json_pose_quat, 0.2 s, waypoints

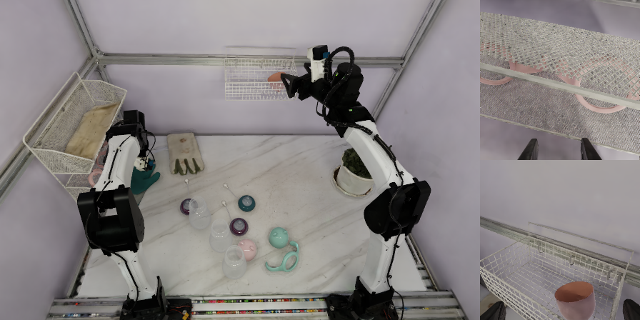R 570 -117 452, 85 53 1, 53 -85 7, 92. L 401 486 229, 19 76 -63, -97 5 -23, 31. Camera -143 82 870, 65 -3 -76, -2 -100 2
{"right": {"position": [0.570, -0.117, 0.452], "rotation": [0.173, -0.670, -0.216, -0.689], "gripper": 0.092}, "left": {"position": [0.401, 0.486, 0.229], "rotation": [0.376, -0.656, 0.619, 0.212], "gripper": 0.031}}

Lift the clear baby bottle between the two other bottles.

{"right": {"position": [0.535, -0.122, 0.460], "rotation": [0.175, -0.634, -0.253, -0.710], "gripper": 0.093}, "left": {"position": [0.405, 0.471, 0.243], "rotation": [0.376, -0.686, 0.603, 0.159], "gripper": 0.032}}
